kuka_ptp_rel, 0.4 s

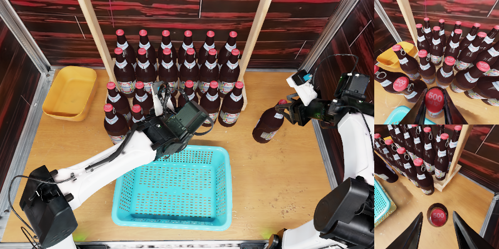R joints -22 96 85 -47 -43 -49, 415 -343 236, 59 50 -63, 65 -76 1, 56. L joints -51 108 94 -41 -54 -51, 394 43 240, 83 27 -48, 32 -95 2, 29. Camera -7 -12 867, 48 -4 -88, -1 -100 3

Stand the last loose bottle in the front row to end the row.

R: PTP_REL {A1 0.37, A2 -0.25, A3 -1.18, A4 1.70, A5 0.30, A6 0.74}
R: GRIP(47.6)
L: PTP_REL {A1 0.18, A2 0.22, A3 -1.85, A4 1.95, A5 0.02, A6 -0.15}
L: GRIP(0.0)
